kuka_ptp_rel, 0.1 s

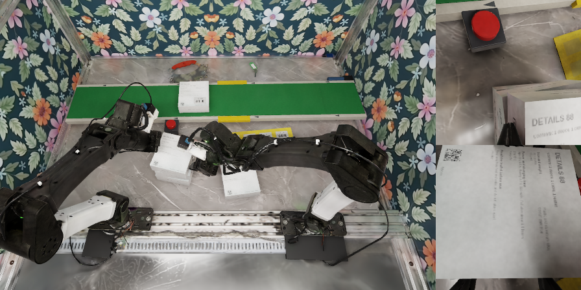R joints 63 90 50 -4 -6 -13, 173 73 98, 21 67 -71, 97 -23 7, 54. L joints -16 58 37 -38 13 -12, 229 196 103, 39 -35 -85, -22 -93 28, 0. Camera -180 -17 838, 48 2 -88, 3 -100 -1

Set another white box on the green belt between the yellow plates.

R: PTP_REL {A1 0.03, A2 0.08, A3 0.08, A4 0.20, A5 0.04, A6 0.04}
R: GRIP(55.1)
L: PTP_REL {A1 -0.23, A2 -0.01, A3 0.07, A4 -0.04, A5 -0.11, A6 -0.03}
